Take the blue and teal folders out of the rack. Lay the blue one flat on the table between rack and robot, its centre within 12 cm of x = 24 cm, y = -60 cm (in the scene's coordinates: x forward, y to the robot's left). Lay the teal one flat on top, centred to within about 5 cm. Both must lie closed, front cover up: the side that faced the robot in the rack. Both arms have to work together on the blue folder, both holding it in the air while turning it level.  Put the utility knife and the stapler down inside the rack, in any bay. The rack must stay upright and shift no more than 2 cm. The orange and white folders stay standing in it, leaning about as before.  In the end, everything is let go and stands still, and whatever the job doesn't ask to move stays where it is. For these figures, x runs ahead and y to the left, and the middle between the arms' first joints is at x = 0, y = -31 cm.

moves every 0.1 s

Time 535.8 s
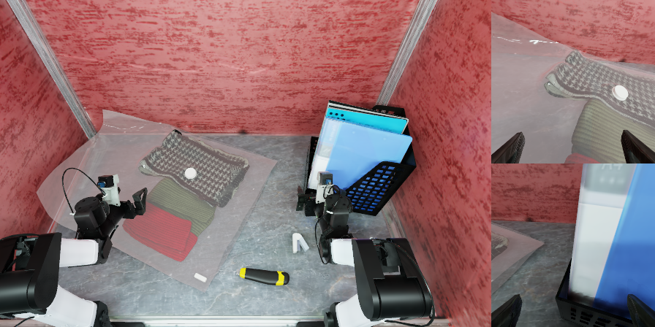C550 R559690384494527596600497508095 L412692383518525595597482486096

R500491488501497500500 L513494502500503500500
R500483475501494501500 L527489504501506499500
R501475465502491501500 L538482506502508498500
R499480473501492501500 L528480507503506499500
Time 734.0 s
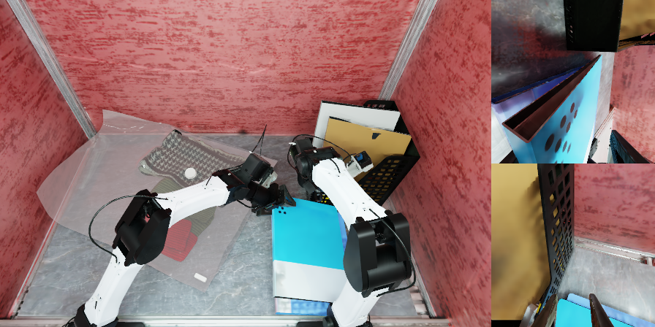C550 R581669368580555525530500404027 L534699367574567502567426495074

L448525484490500517500
L446495485492500510500
L445472485493501505500
L452480480492502505500
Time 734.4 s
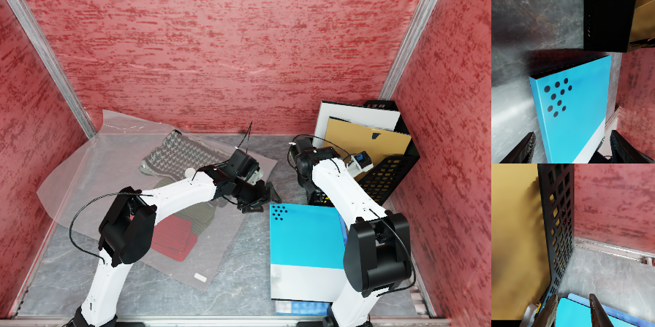C550 R581669368580555525530500404027 L524696369572569504569428496074

L465496479490502506500
L476518475488503509500
L479533472485503511500
L480533472485503511500
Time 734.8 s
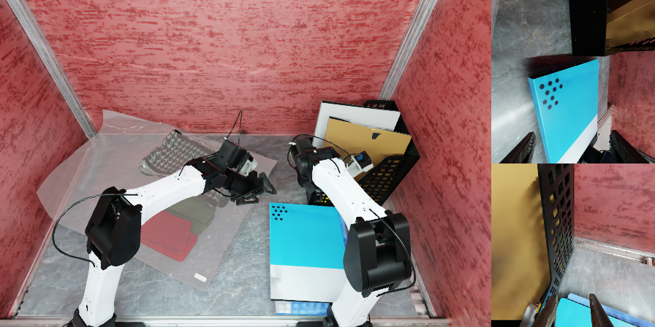C550 R581669368580555525530500404027 L519687371575566507566426494074

L480532473485502511500
L482527476487502510500
L486519482490501508500
L490512487493501506500
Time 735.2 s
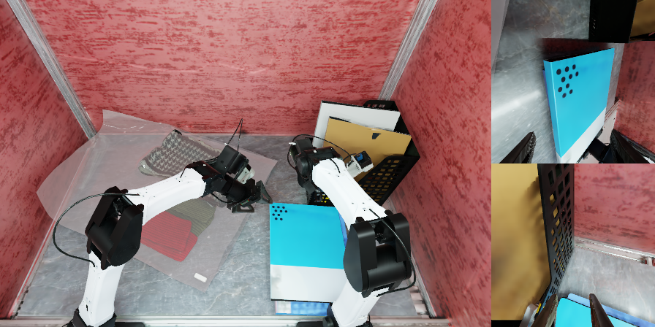C550 R581669368580555525530500404027 L516693366571571500571429499074

L493508491495500505500
L495505495497500503500
L497503498
hold
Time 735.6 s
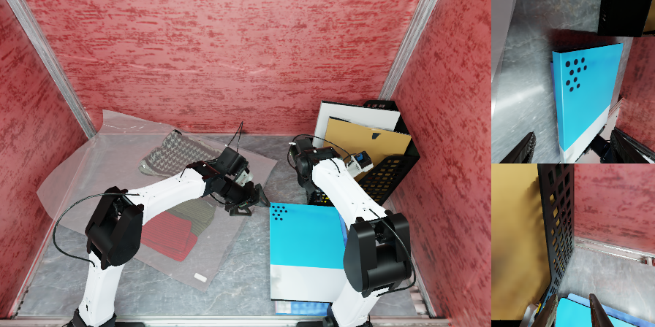C550 R581669368580555525530500404027 L515694364568573497573432501074

hold
hold
hold
R496510508499505506500
R491520515498510512500
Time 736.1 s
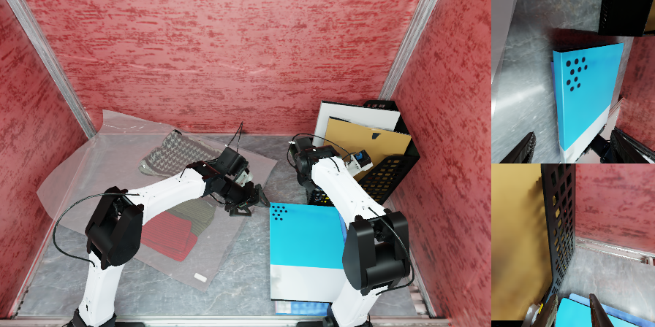C550 R580669370580555524528501404027 L515694364568573497573432501074

R488529520497514517500
R487537516495517521500
R488536509495517522500
R488532504495516521500
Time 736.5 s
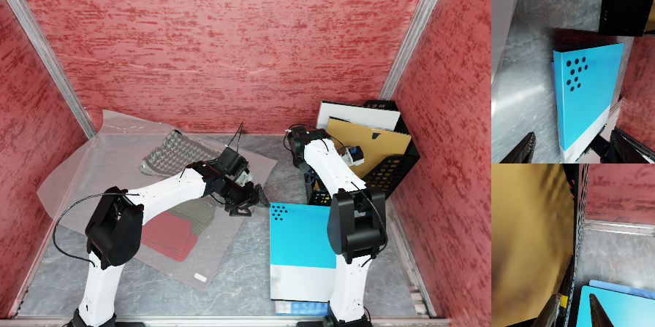C550 R577678380573567513515503401027 L515694364568573497573432501074

R489528499495514518500
R492519495495510513500
R494518494496508511495
R495517493496507510495
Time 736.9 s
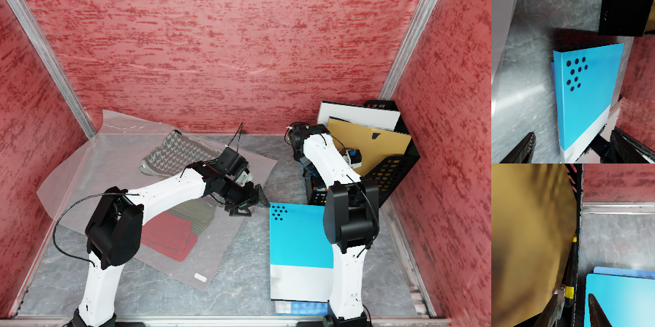C550 R575683382566575507506503400023 L515694364568573497573432501074

R496517495496506509500
R497516496496506508500
R497516496496505508500
R497514496497505508500
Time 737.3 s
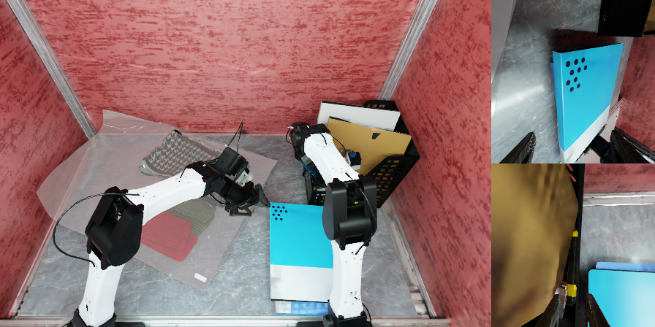C550 R574687383563578504503503400022 L515694364568573497573432501074

R497514496497505507500
R497513497497505507500
R497511497497504506500
R497508495497504505500
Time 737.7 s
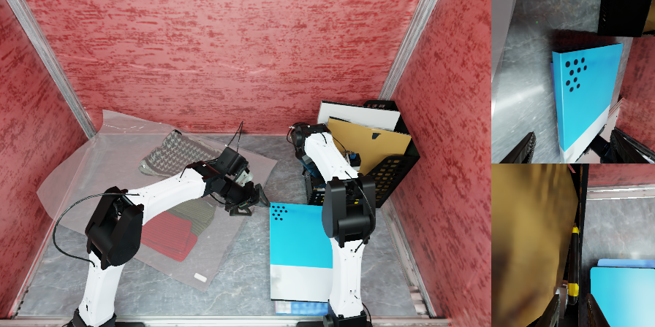C550 R574689384561580502500503400022 L515694364568573497573431501074

R497506493497503504500
R498505493497503504500
R498506492497502504500
R499505493497502503500
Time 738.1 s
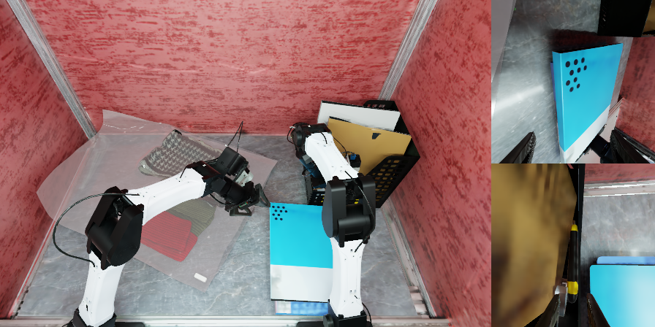C550 R574689384559581501499503400022 L515694364568573497573431501074

R499504494497501502500
R500503495
R500502497
R500502498
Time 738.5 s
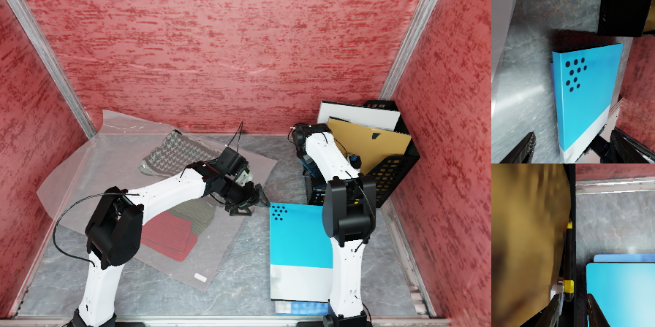C550 R573690383557582500498501400022 L515694364568573497573431501074

R501502499
hold
hold
hold
hold
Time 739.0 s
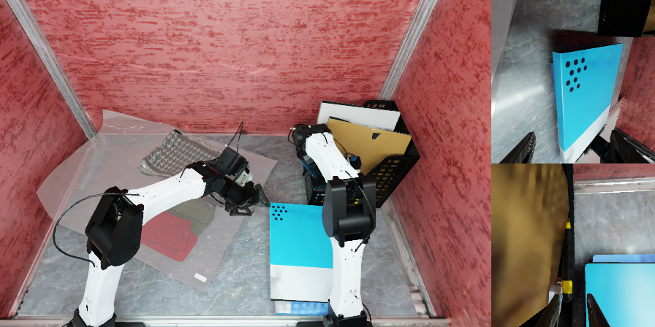C550 R574690382557582499498500400022 L515694364568573497573432501074

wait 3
R502506501
R504513501501500500500
R506518501501500501494
R507519504503500501494
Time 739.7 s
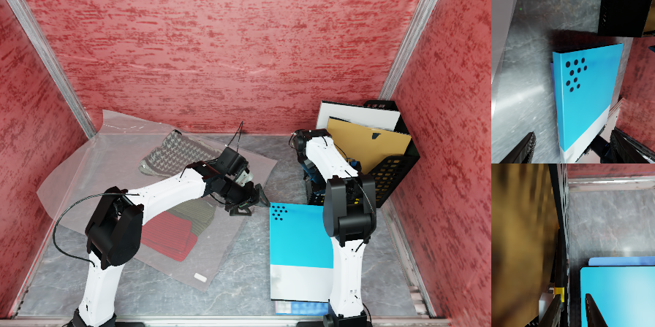C550 R575694380558582496497497400020 L515694364568573497573432501074

R506517507504500502494
R504519507504500503500
R504520506503500503500
R504519505501500503489
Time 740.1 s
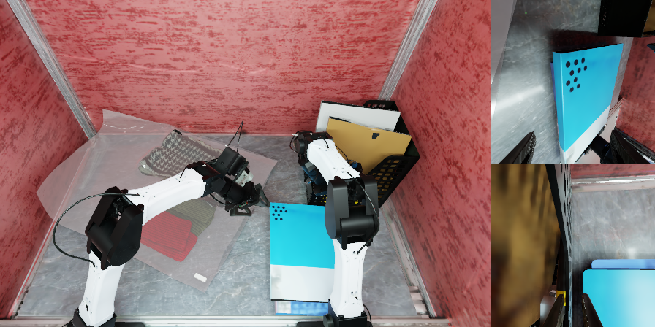C550 R576695381558581500498501400010 L515694364568573497573432501074

R504519504500501502493
R504519502498501503494
R503519499497501503500
R503519499497501503500
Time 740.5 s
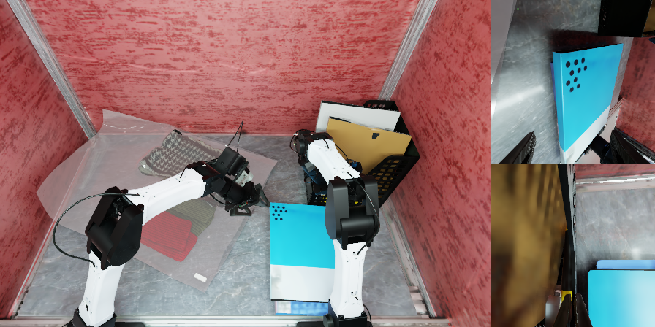C550 R576695382558581502498503400002 L515694364568573497573432501074

R503519499497501503500
R503519500497501503499
R503519499497501503499
R502519499497503503499
R500519499497505503499
R499519499497506503499
R498519499497507503499
R496519499498508503499
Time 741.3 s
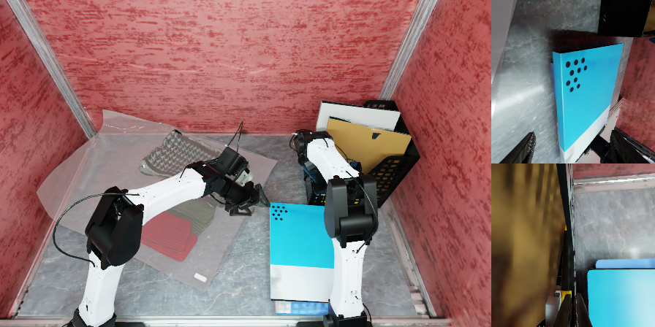C550 R576695382559581500496502400002 L515694364568573497573432501074

R495519499498509503499
R494519499499510503499
R492519499499510504499
R491519499500510504499
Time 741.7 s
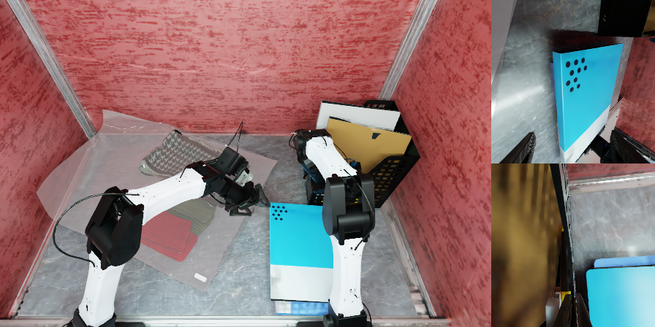C550 R576695382559581496492501400002 L515694364568573497573432501074

R489519499500510504499
R488519500500510504499
R487519500500511504499
R486519500500511504499
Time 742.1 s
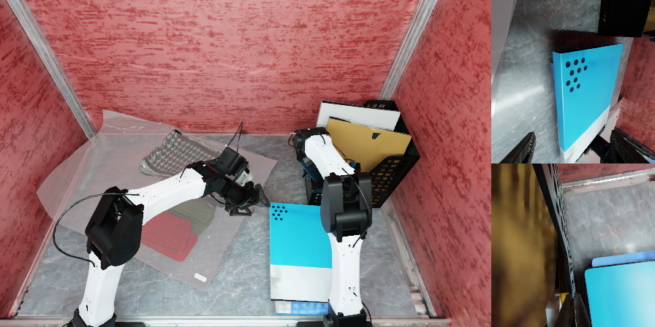C550 R576695382560580492486501401000 L515694364568573497573432501074

R485519501500509505500
R486519501500507505500
R486519501500504506500
R486519501499503506500
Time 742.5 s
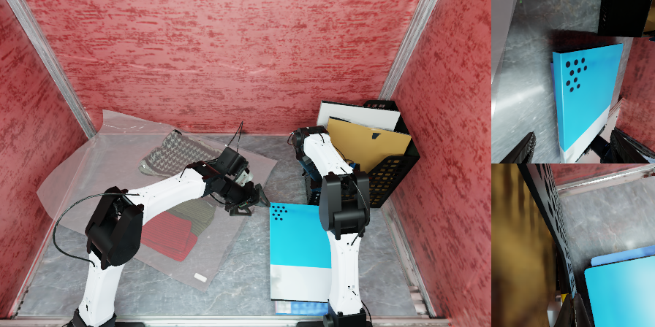C550 R576695382560579490479503402000 L515694364568573497573432501074

R486519501499502506500
R486519501499502506500
R486519501499502506500
R486519501499501506500
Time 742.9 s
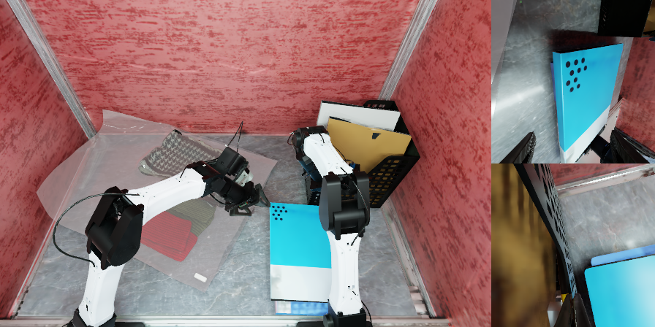C550 R576695382560579489479503402000 L515694364568573497573432501074

R487519501498501506500
R487519501498501506500
R487519501498501506500
R487519501498501507500
R487519501498501507500
R487519501498501507500
R487519501498501507500
R487519501498501507500
R500500500500500500500
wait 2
R498502500
R496500500499495503514
R495498501498490505511
R494496502498486506519
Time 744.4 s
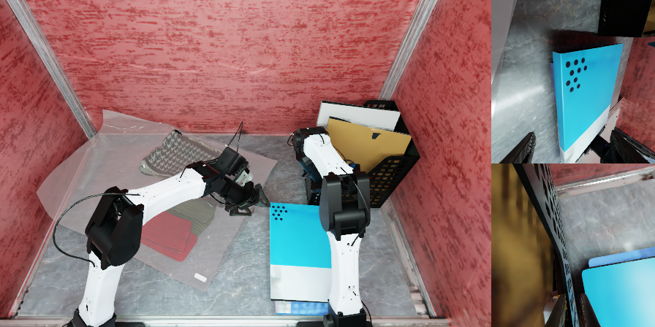C550 R576695381560579489482500402013 L515694364568573497573432501074

R492494505500484508510
R492494507501487507506
R493494509503491506500
R496498509504494505500
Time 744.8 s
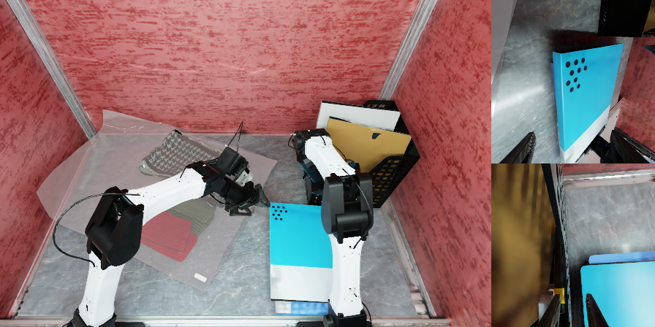C550 R574697381557582493492496400021 L515694364568573497573432501074

R500500505504496502500
R503500504504497501500
R505497505505497500500
R506493507506497500500
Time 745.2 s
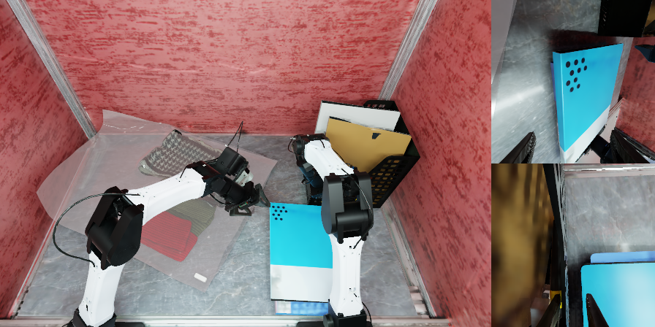C550 R574702380555583493495495400021 L515694364568573497573432501074

R506492506506498500500
R506491506506498500500
R505491506506498500500
R504488506506498499500
